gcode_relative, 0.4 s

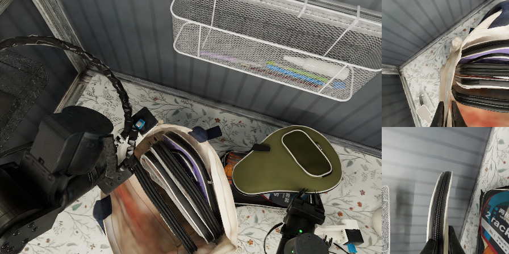R 512 -234 191, 97 -21 -16, -20 -20 -96, 12. L 436 181 338, 64 -5 -76, -46 -82 -34, 8. Camera 322 24 779, 39 10 -92, 31 -95 3

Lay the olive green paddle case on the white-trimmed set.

T1 G91 G1 X-1.2 Y3.4 Z-41.8 A1.8 B-0.1 C-5.1 S0.0
T2 G91 G1 X-0.6 Y-0.6 Z0.0 A0.0 B0.0 C0.0 S0.0
